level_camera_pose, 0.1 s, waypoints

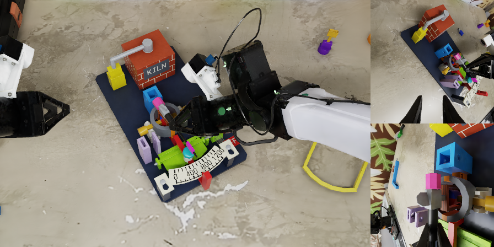R -3 623 319, -80 60 7, 57 72 38, 11. L -202 538 301, 52 69 51, 85 -49 -21, 27. Camera 709, 2 89 46, 100 -2 0
R499656330420560507557572538011 L449635325552569551585451479027

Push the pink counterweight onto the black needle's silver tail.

R499656330423561518564571530000 L446635319553569549584464460027
